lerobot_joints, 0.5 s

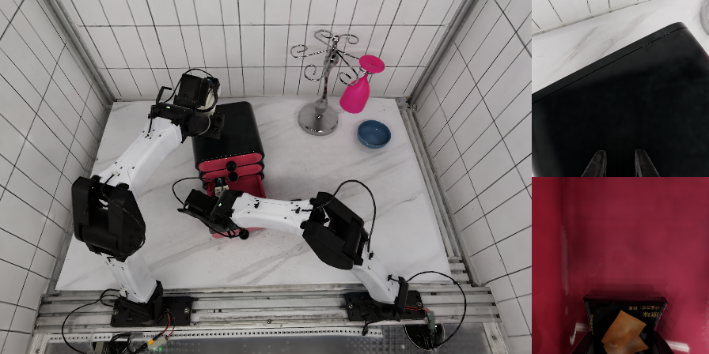R joints 65 130 101 -48 19 53, 247 115 32, 38 6 -92, 18 -98 1, 39. L joints -18 104 93 -39 0 -1, 469 148 201, 60 -20 -78, -31 -95 0, 23. Camera -109 22 884, 50 -2 -86, -3 -100 1
{"right_j1.pos": 65.4, "right_j2.pos": 129.9, "right_j3.pos": 100.6, "right_j4.pos": -48.1, "right_j5.pos": 18.6, "right_j6.pos": 53.4, "right_grip.pos": 42, "left_j1.pos": -18.4, "left_j2.pos": 104.4, "left_j3.pos": 93.4, "left_j4.pos": -39.4, "left_j5.pos": -0.4, "left_j6.pos": -0.8, "left_grip.pos": 25}

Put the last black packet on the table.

{"right_j1.pos": 60.7, "right_j2.pos": 112.6, "right_j3.pos": 90.6, "right_j4.pos": -51.6, "right_j5.pos": 19.0, "right_j6.pos": 48.1, "right_grip.pos": 40, "left_j1.pos": -18.3, "left_j2.pos": 106.2, "left_j3.pos": 92.8, "left_j4.pos": -40.9, "left_j5.pos": 0.0, "left_j6.pos": -0.5, "left_grip.pos": 23}
